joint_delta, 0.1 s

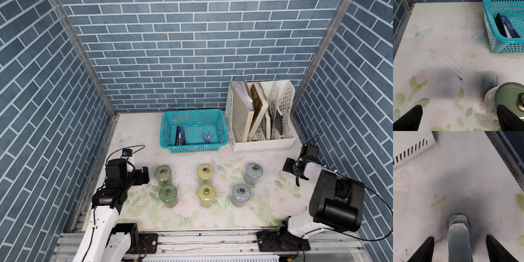R joints -25 87 40 -12 2 3, 309 -449 29, 44 -23 -87, -47 -88 0, 64. L joints 0 41 32 -30 1 -1, 259 305 149, 75 0 -66, 0 -100 1, 89. Camera -125 29 883, 63 1 -78, -1 -100 -2

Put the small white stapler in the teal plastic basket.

R504523490528503504501 L500500500500500500501
